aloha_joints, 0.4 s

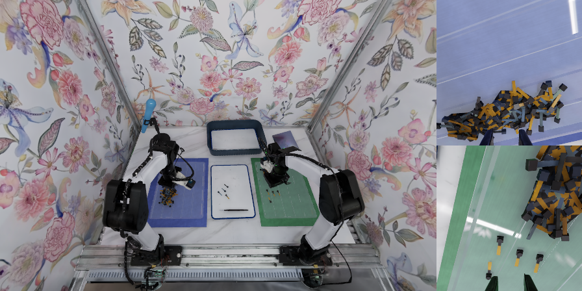R joints 18 100 70 -60 1 -5, 292 -210 66, 0 -1 -100, 39 -92 1, 20. L joints -9 94 68 -65 0 101, 278 266 91, 0 0 -100, -94 33 0, 21. Camera -138 65 873, 64 -1 -76, 0 -100 1
[-0.154, 1.633, 1.189, -1.136, 0.008, 1.767, 0.22, 0.317, 1.743, 1.222, -1.055, 0.009, -0.092, 0.21]

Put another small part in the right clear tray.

[-0.154, 1.633, 1.189, -1.136, 0.008, 1.767, 0.22, 0.510, 1.876, 1.404, -1.121, 0.000, -0.015, 0.22]
